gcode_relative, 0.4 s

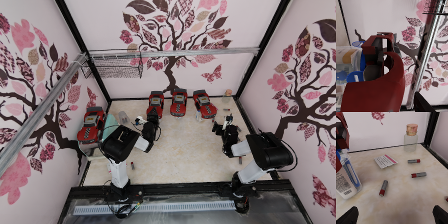R 374 -315 107, 94 -17 -28, -19 -98 -4, 92. L 437 138 181, 99 -10 5, -5 2 100, 61. Camera -150 49 860, 65 0 -76, -3 -100 -3

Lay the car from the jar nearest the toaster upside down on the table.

T2 G91 G1 X0.0 Y-0.5 Z-2.7 A0.1 B0.6 C-0.2 S0.0
